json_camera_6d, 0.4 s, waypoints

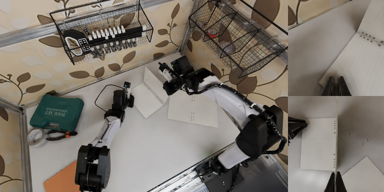R 115 -46 718, -38 10 92, 78 -50 37, 2. L -90 -8 836, 22 -43 87, 96 24 -13, 12. Camera 766, 1 -44 -90
{"right": {"position": [0.115, -0.046, 0.718], "rotation": [-0.500, -0.859, -0.114, 0.779, -0.503, 0.375], "gripper": 0.002}, "left": {"position": [-0.090, -0.008, 0.836], "rotation": [0.155, -0.868, -0.471, 0.963, 0.240, -0.126], "gripper": 0.012}}

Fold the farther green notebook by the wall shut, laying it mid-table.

{"right": {"position": [0.109, -0.043, 0.719], "rotation": [-0.511, -0.848, -0.138, 0.781, -0.525, 0.337], "gripper": 0.000}, "left": {"position": [-0.090, 0.007, 0.863], "rotation": [0.152, -0.865, -0.479, 0.964, 0.238, -0.123], "gripper": 0.012}}
